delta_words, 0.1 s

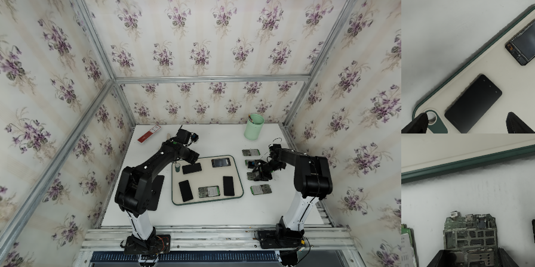R 310 885 454, -49 87 3, 6 0 100, 50. L -66 774 521, 27 87 41, 84 0 -55, 78. Camera 899, -1 75 67, 100 1 0

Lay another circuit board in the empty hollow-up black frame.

R up 32 near 2 tipaway 0 close 5 L right 0 close 1
